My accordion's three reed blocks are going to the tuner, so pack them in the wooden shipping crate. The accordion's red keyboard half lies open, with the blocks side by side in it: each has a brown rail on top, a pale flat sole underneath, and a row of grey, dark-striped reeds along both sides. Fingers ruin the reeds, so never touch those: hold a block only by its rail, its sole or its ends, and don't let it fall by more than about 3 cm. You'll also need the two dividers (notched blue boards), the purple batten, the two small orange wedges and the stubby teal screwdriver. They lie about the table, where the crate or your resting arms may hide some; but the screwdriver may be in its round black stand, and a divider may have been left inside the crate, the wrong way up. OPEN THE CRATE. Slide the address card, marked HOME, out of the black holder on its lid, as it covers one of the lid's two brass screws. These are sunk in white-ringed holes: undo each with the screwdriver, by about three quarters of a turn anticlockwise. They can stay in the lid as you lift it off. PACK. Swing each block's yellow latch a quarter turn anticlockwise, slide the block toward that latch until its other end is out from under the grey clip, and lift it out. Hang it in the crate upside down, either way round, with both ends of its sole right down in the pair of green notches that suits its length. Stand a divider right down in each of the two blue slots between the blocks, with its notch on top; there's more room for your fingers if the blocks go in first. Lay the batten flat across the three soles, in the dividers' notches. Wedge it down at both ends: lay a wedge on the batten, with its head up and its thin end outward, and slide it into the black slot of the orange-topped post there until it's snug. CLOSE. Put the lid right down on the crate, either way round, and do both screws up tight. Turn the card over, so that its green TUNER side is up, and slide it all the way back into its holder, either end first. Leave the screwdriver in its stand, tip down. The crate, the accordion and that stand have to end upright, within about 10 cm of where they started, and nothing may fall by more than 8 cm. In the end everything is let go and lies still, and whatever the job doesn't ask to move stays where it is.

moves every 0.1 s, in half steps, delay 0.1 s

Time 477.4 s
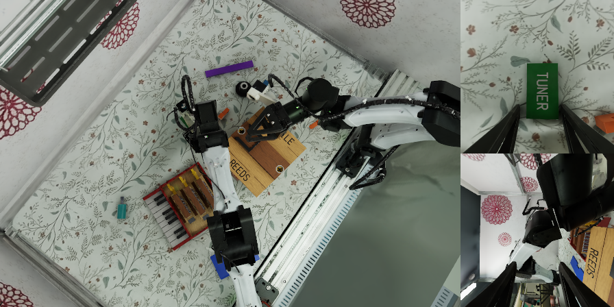C580 R511693290413497451497600497061 L473749313467586539575500566061

L504500505
L506482500
L509464495
L488444471497508497500
L467422446495514497500
L451416437495520497500
L431412441499520498500
L429416451500522500500
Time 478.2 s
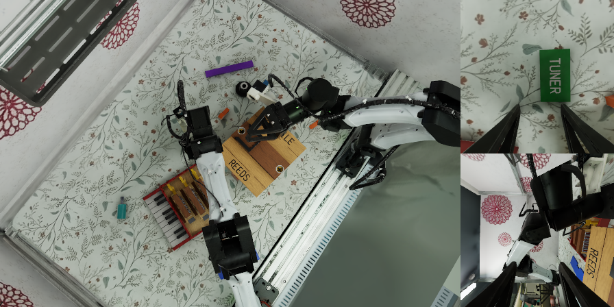C580 R511693290413497451497600497061 L470745304473590534579501561061

L437430451498526501494
L444440448497528500494
L446442446497528500500
L442442447498528501500
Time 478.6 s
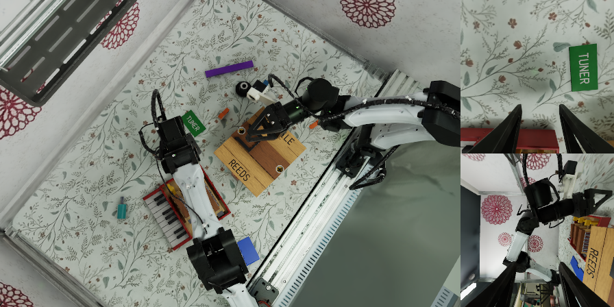C580 R511693290413497451497600497061 L459740294478593531584502554056

L439444447498528501500
L440446446498530501500
L442452444498530501494
L440452446500530500494
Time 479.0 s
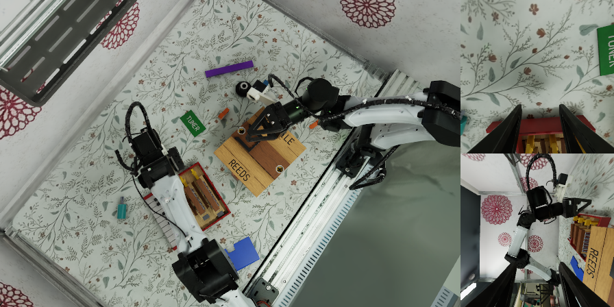C580 R511693290413497451497600497061 L449739283484595527589502545055

L439450450501530502500
L436452453503530503500
L433456455501530504500
L434466454500530503500
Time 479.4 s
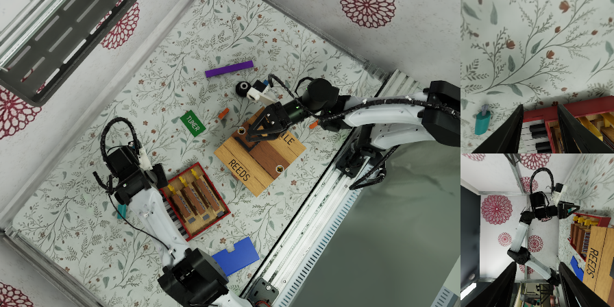C580 R511693290413497451497600497061 L439738272491597523594501535051

L436480453498530501495
L437500448494530500495
L443516446493528498500
L463512466496522498500
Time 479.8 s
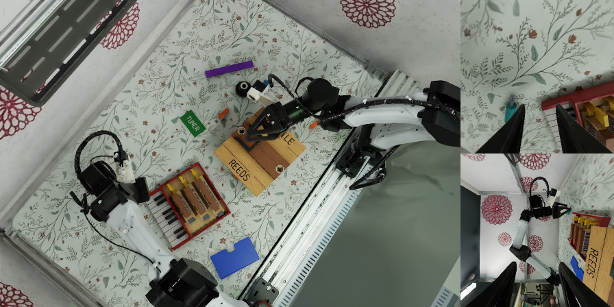C580 R511693290413497451497600497061 L428736263493597522597501524046

L467506473497520500500
L465500480500520500500
L462500483500518500500
L467504480500516500500
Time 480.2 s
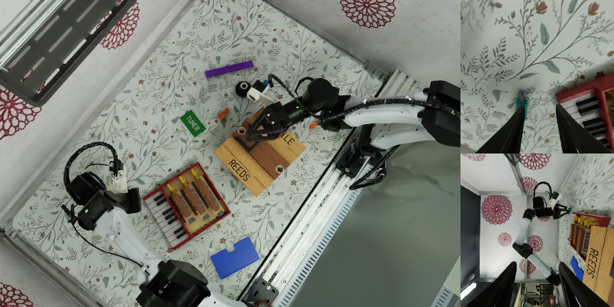C580 R511693290413497451497600497061 L423739257497598518599500516046

L470504478500512500500
L480500489500510500500
L480496496503508500500
L480496498503508500500
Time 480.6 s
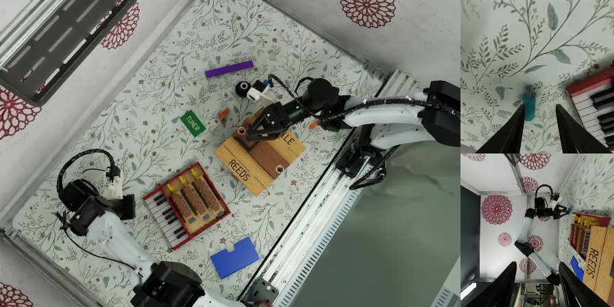C580 R511693290413497451497600497061 L420741253499599516599499511046

L479498494501506502500
L478498493
L479500491501504502500
L480498496
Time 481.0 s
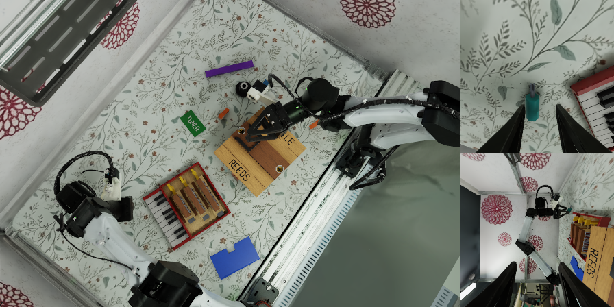C580 R511693290413497451497600497061 L418742251500599516600499508046

L482494500
L486494502
L487492503
L487492503
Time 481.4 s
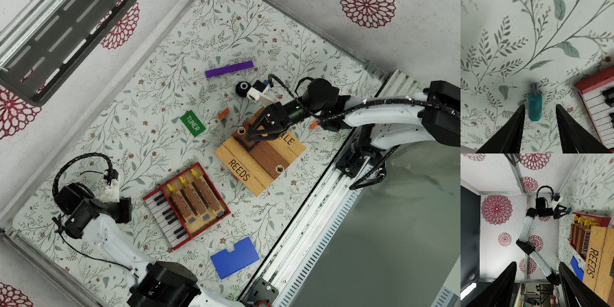C580 R511693290413497451497600498061 L417743251500599515600499507046

L487492503
L490494503
L494498502
hold
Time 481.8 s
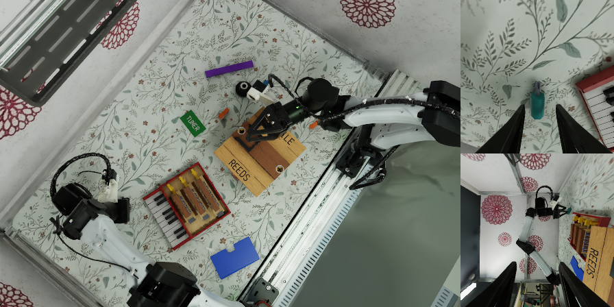C580 R511693290413497451497600498061 L416742251499599516600499507046

hold
hold
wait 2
L497508503503502500494
L495518504503504500494
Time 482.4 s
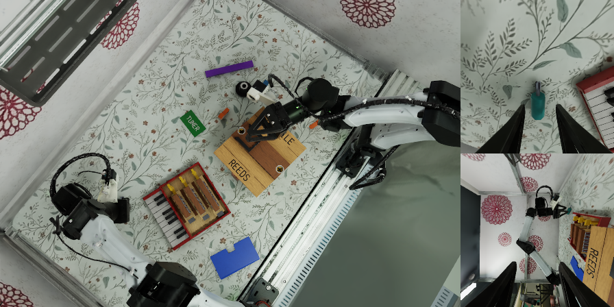C580 R511693290413496451497600498061 L416742251499599516600499507045

L495520504
L495524504
L497526503
L498526501
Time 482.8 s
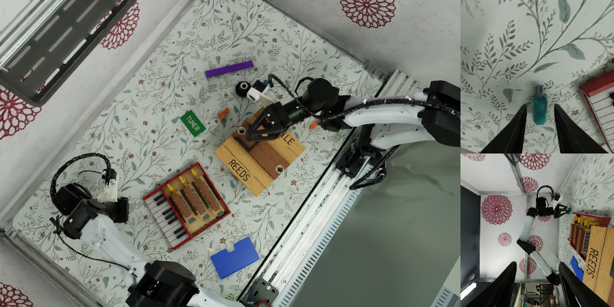C580 R511693290413496451497600498061 L415744251499598517600500505041

L498526501
L501526502
L504528499
L506526498
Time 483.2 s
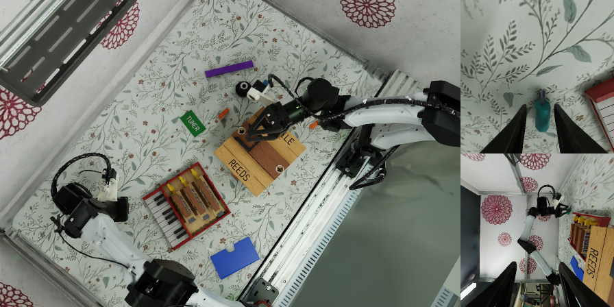C580 R511693290413496451497600498061 L414746252499598518600500505041

L506520498
L506516498
L506514498
L506514498
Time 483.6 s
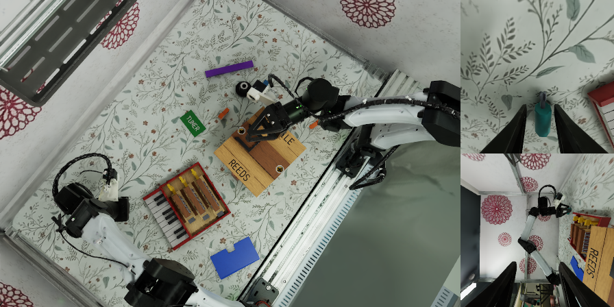C580 R511693290413496451497600498061 L414747252499598518600500505041

L506512498
L506510498
L503506497
L502504499
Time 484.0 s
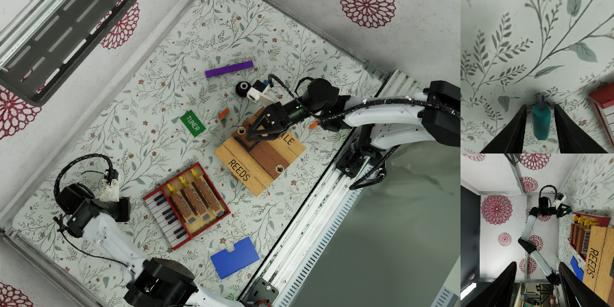C580 R511693290413496451497600498061 L415748252500598517600500505041

hold
hold
hold
hold
L502500499500502500472
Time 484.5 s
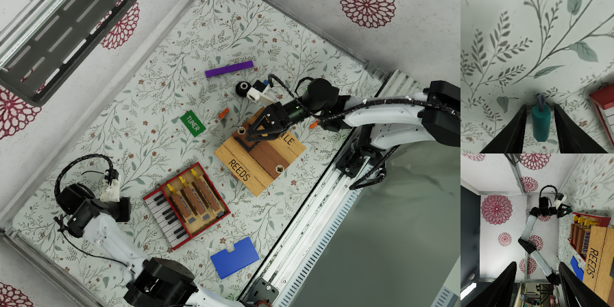C580 R511693290413496451497600498061 L415749252500598517600500505041

L502500499500502500472
L500498500500502500485
L500498500498500501490
L500498500498500501490
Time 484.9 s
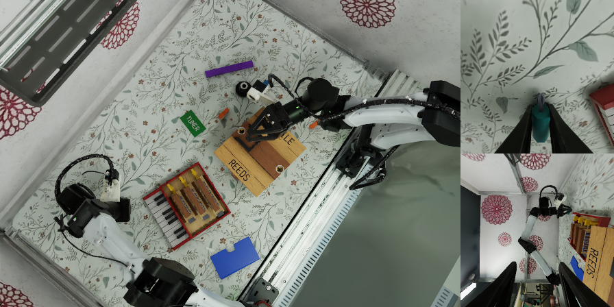C580 R511693290413496451497600498061 L415749252500598517600499505024

L500498500500500500490
L503476500
L503454500499498498490
L522438507499486490490
L537428518500472482490
L558440521499460472490
L573452524497454463490
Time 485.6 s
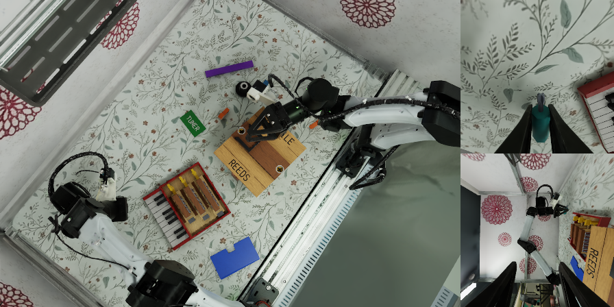C580 R511693290413496451497600498061 L416741252501598518599496511024

L583464526496452459490
L585466525495450457490
L583464523495448457490
L579458525496448459490
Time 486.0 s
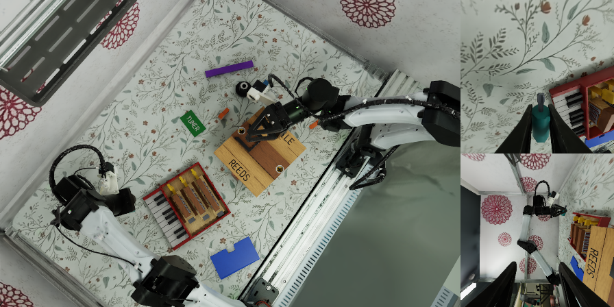C580 R511693290413496451497600498061 L426736256514597519593481531024

R495500497506502495500 L579458527496446459490
R489502491511502491500 L579458527496448459490
R480504486520506483495 L579454530497448460490
R470504481527508479495 L579448530497448460490
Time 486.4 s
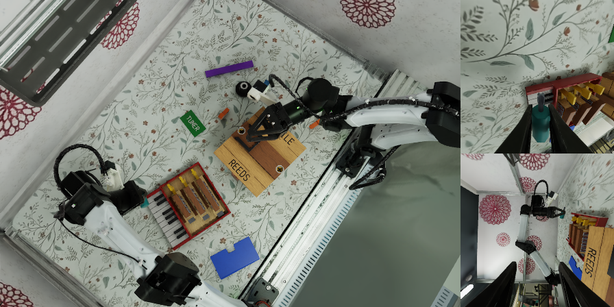C580 R511693290413499451499600500060 L435733260527594522578466552024

R465512477533512471494 L580442529499448459490
R463524482538514465500 L579426530502446462490
R463534482541518459494 L577414531503446466490
R466540485544520459500 L574412537504448468490
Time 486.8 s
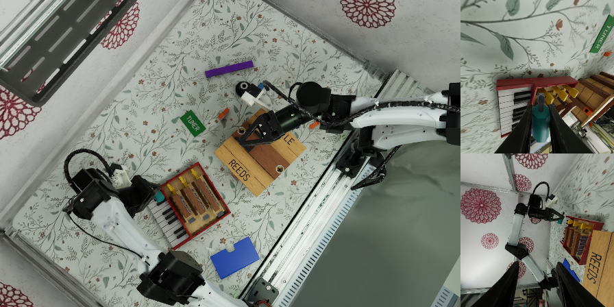C580 R506691285412514455507598516053 L446732263539588526555455570024

R467544486546520458494 L571416539507448468490
R467550489546520455500 L569424541505448466490
R467546492548520454494 L568428539504448465490
R471542491549520456500 L566426543505448466490
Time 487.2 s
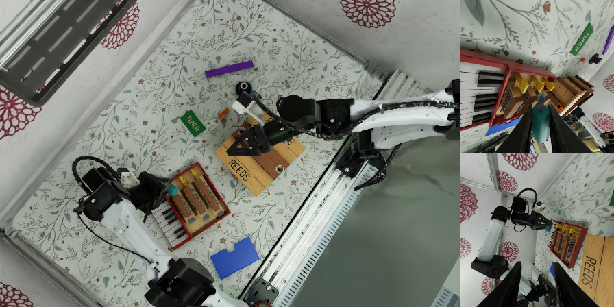C580 R500693281413535466523591535046 L457725266546582534529450581024

R475538492549520458494 L566424543505448466490
R478538493549522458500 L566424543507448465490
R480538496549522458500 L562422544507448465490
R483534499546520461500 L556426541508450467490
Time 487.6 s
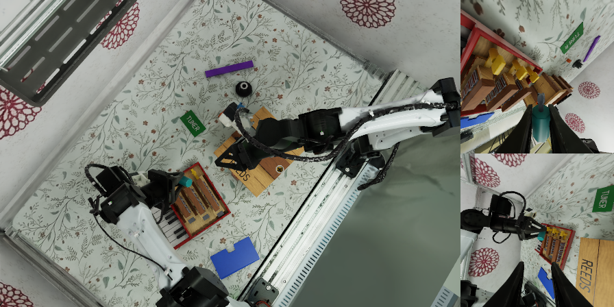C580 R494695276419555481539576552039 L467720270549575544500449586024

R492532507538516467500 L543434537508460475490
R501528510530514474500 L534438534507466478490
R506524510523512478500 L527442532510470481490
R504518505518508482500 L528446526508474482490
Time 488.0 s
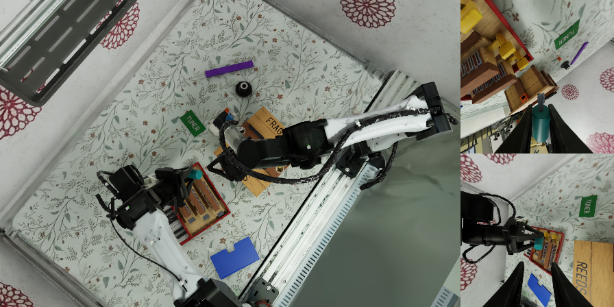C580 R491697276425566496551562560039 L474716274548570553477452585024

R501514502515506484500 L528448523508478485490
R504514502512506487500 L521448521509484489490
R504514502511504488500 L521450519511486491490
R507512502508502491500 L521452516511488491490
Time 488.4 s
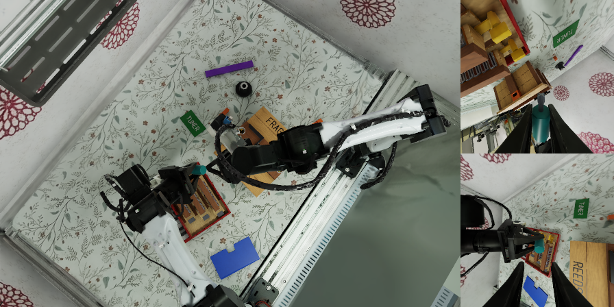C580 R491698276428569501555556562039 L477714276546568557466454582024

R504510502506502492500 L523452515509488489490
R503508500505502493500 L524450516511488491490
R503508500505502493500 L519452513510492494490
R502508499503502495500 L516454510512494495490
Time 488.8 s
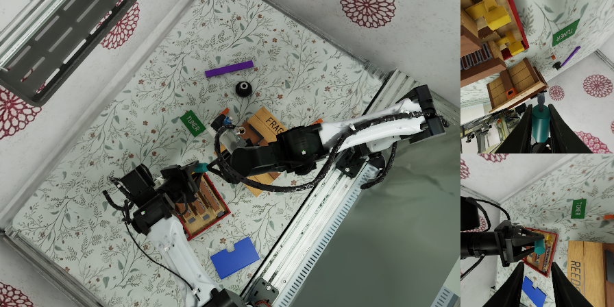C580 R491699276429571503556554563039 L479713277545566560459456580024

R504506499 L511456509511498498490
R503504500 L511460507510498499490
L511460507510500499490
L511460507510500499490
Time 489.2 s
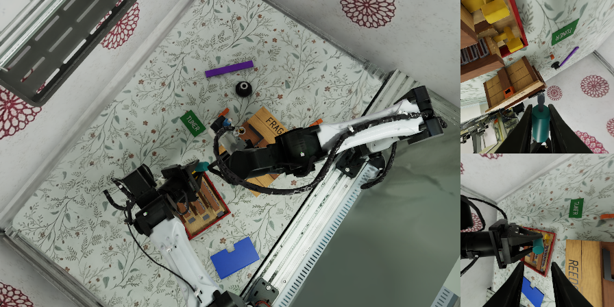C580 R492700276431572504558551563039 L479712277545565561456456579024

L510464505510502499490
L507476505507502499490
L503490503
hold
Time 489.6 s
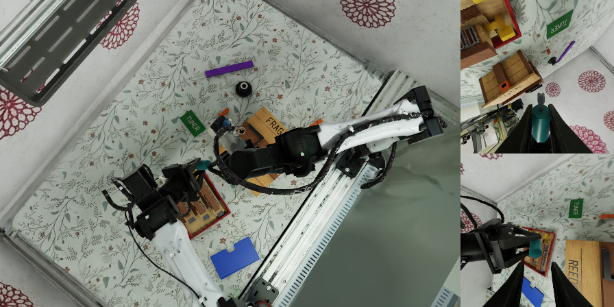C580 R492700276431572504558551563039 L481708278545562564456453577024

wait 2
R490506498
R482516500
R473522499498498501495
R466524500498498504495
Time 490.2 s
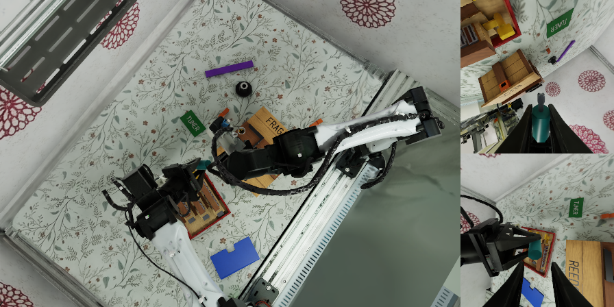C580 R491702276432573505559551563038 L481708278546562564456453577024

R465518499497498505500
R466516500497498505500
R470512502497496505500
R474506501497496505500
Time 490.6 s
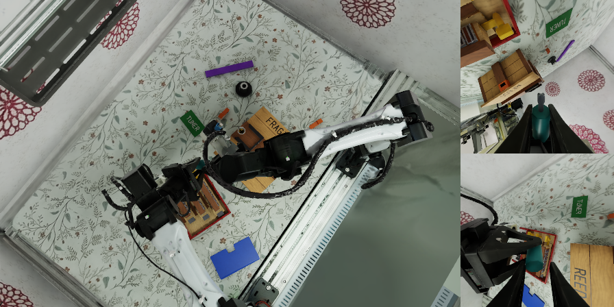C580 R487706276432573505559550563035 L481707278546562564456453577024

R476502500497496505500
R476504500497496505500
R476504500497496505500
R476506500497496505500
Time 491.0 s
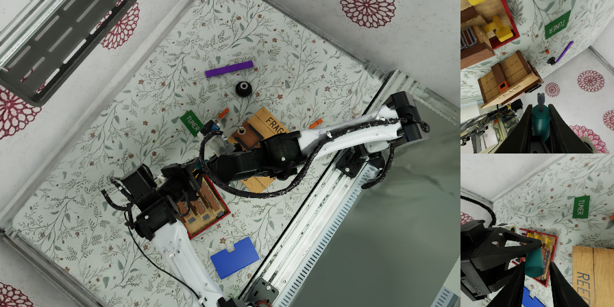C580 R485707276432573505559551563034 L480708278544562564456452576024

R474510501498496504500 L506500500
R474508501498496504500 L507500499
R477508501498496504500 L508498501
R479506500497496505500 L511496501
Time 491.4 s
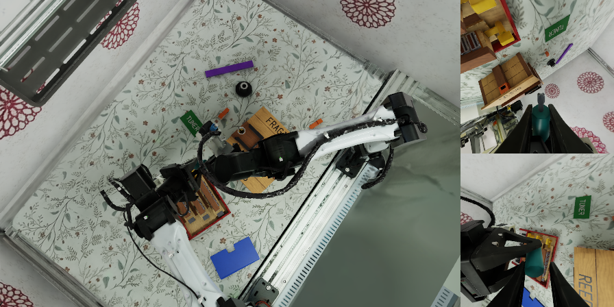C580 R484708276432573505559550563034 L479708278543563564456452576024

R480504501498496507500 L513496500
R480504501498496507500 L513496500
R480506501497496505500 L511496501
R482504500497496505500 L511496501
R483506499497496505500 L510496499
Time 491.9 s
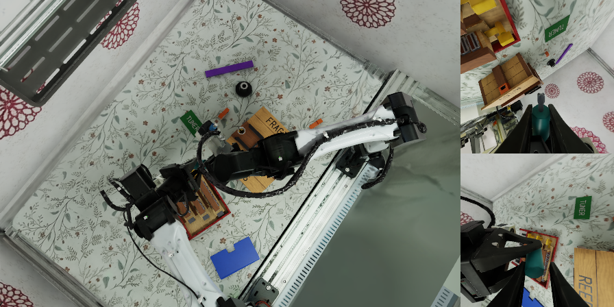C580 R484708276432573504559551563034 L479708278544563564456453576024

R486506496 L508496501
R496504495 L499498498
R496504495
R497504497
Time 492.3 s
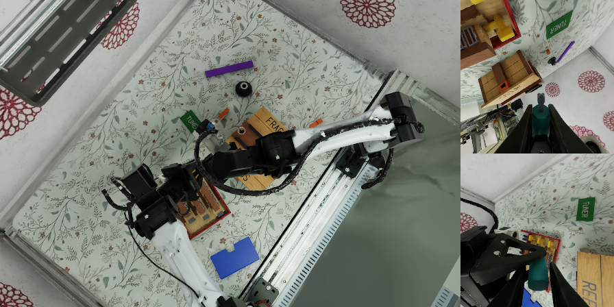C580 R482708277431572503558552563034 L480708278545562564456453577024

R499504496
R499504496
R500504497
R500504497
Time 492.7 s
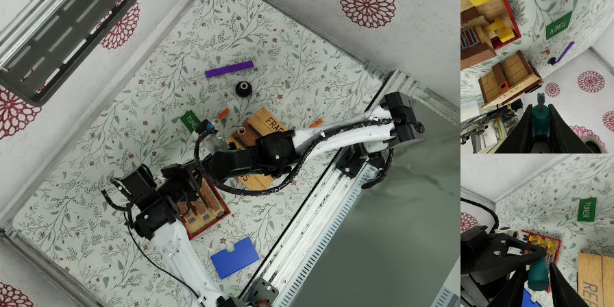C580 R482708276430572503557553563034 L480708278545562564456453577024

R500504497
R500504497
R500504497
R500504497
R500504497
R500504497500500500478
R500504497500500500478
R500502497500500500488
R502502496500500500490
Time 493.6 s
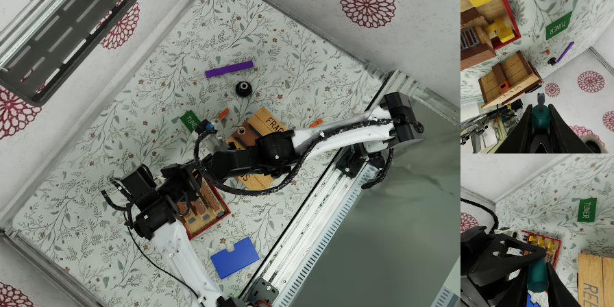C580 R482708277430572503557553563023 L480708278545562564456453577024

R502502496500500500490
R503502497500500500490
hold
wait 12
L503498500500500500515
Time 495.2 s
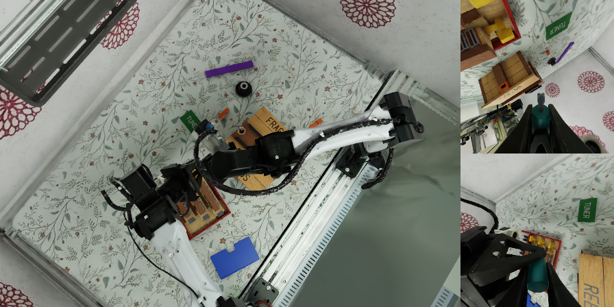C580 R482709277430571503557553563023 L480708278545563564456453577024

L503498500500500500515
R504502499 L500500500498498501512
R507496502 L480506496497494505500
R508498503 L479506497497494505500
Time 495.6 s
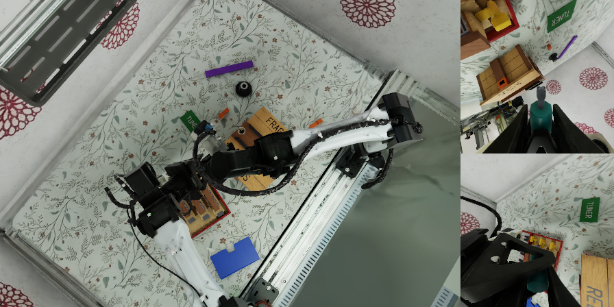C580 R481709276429571502556554563023 L483707279548560563457453577038

R508498503 L479506497497494505500
R508498503 L471496485497494505500
R508498503 L464484473497494505500
R508498503 L462476464497496505500
R507498505 L457470463500496506500
R507498505 L469482474
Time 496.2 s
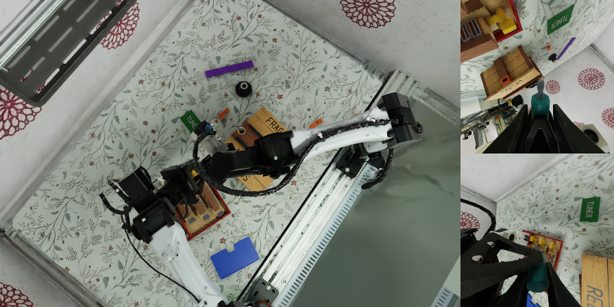C580 R481709276430571502556553563023 L480704275547561564456454577038

R505496503 L483496483
R503494503 L491504492
R503492503 L490506498
R500492503 L489506499
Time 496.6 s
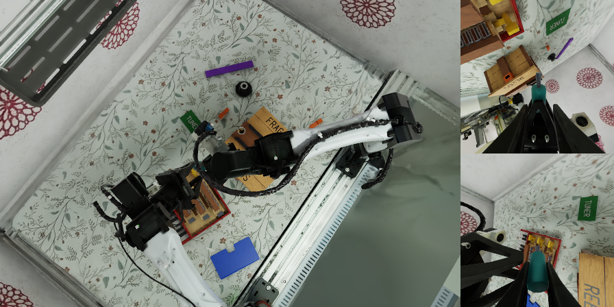C580 R482710276431572503557552564023 L479702273547561564456454577038

R498490501 L487504500
R498490501 L487504500
R500490500 L487504500
R500490500 L489508499
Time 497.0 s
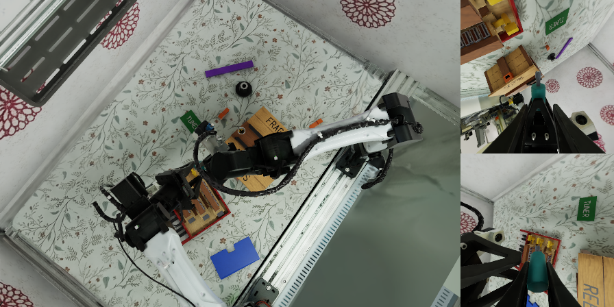C580 R482710276431572503557552564023 L478701273547561564457453577038

R499492498 L494510500
R499494498 L496510501
L497510500
L497510500
